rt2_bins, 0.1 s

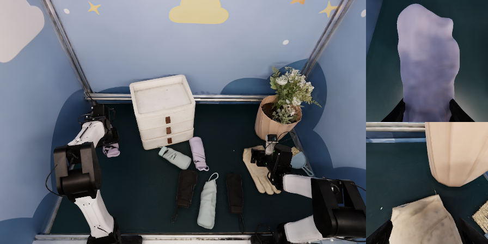R 376 -323 82, 84 -4 -53, -4 -100 1, 91. L 420 403 88, 32 17 -93, 37 -93 -5, 46. Camera -116 64 885, 64 -1 -77, 0 -100 1

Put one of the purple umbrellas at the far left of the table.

0 128 128 128 128 128 128 0 137 136 126 128 128 125 250
